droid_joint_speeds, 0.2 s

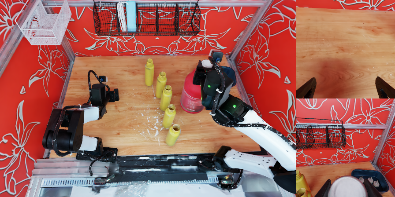R joints 49 61 62 -9 52 4, 303 -159 390, 99 -6 -9, -6 -100 4, 47. L joints 0 78 20 25 -1 -5, 348 300 75, 84 0 -54, 5 -100 7, 95. Camera -165 44 871, 51 3 -86, 8 -100 1

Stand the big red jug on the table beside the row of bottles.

[0.16, 0.20, -0.20, 0.18, 0.56, 0.14, 0.97, 0.00, 0.00, 0.00, 0.00, 0.00, 0.00, 0.00]
